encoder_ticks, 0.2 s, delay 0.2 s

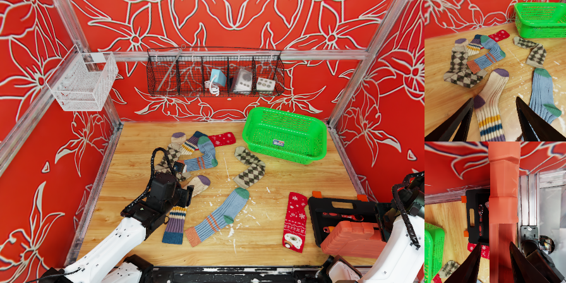R joints -44 53 65 -82 6 50, 108 -438 205, 17 -31 -93, -97 9 -21, 44. L joints -26 56 30 -11 -6 -3, 288 180 137, 76 -27 -59, -34 -94 0, 70. Camera -133 65 875, 65 1 -76, 0 -100 -1
1543,2652,2790,1115,2120,2619,44,1755,2685,2393,1928,1983,2013,70

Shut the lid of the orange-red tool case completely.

1543,2654,2793,1124,2120,2619,35,1755,2685,2393,1928,1983,2013,70
